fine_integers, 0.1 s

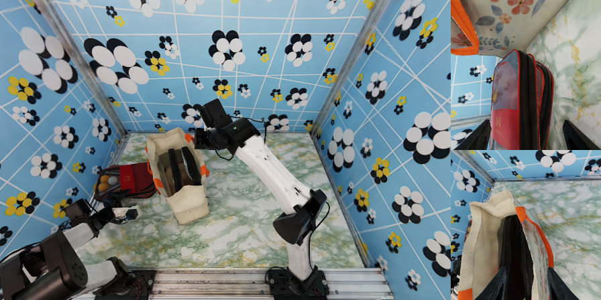R 396 35 311, 53 47 -70, 28 -88 -38, 45. L 284 358 69, 80 -39 -45, -52 -9 -85, 75. Camera -46 -52 798, 64 0 -77, 0 -100 0
39642,3531,31149,-25265,-1977,-8454,4493,28363,35803,6871,-15576,17908,-13381,7539

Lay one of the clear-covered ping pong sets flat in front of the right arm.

36441,3872,33136,-25715,-2500,-9042,5046,26522,37901,8383,-15503,16709,-11869,7632
